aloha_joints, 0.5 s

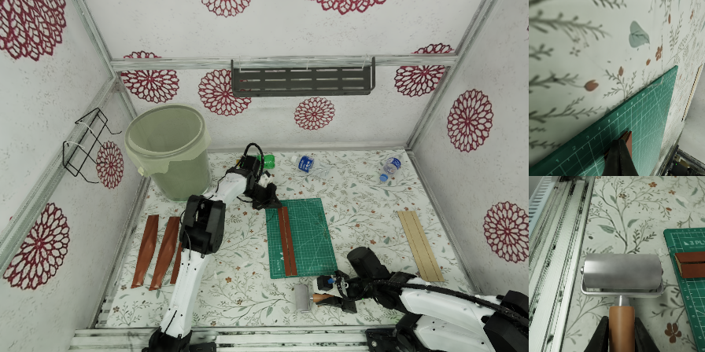R joints 34 64 11 -2 -38 -39, 121 -96 39, 3 77 -64, 100 -5 -1, 22. L joints -22 150 123 -46 42 -24, 467 -11 20, -6 -71 -70, -8 -70 71, 0. Camera -104 68 878, 64 -3 -77, -7 -100 -2
[-0.386, 2.622, 2.144, -0.795, 0.742, -0.414, 0.00, 0.598, 1.116, 0.190, -0.042, -0.669, -0.678, 0.24]

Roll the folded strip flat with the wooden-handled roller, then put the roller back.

[-0.382, 2.600, 2.084, -0.772, 0.717, -0.423, 0.00, 0.899, 0.927, 0.329, -0.270, -0.203, -0.064, 0.00]
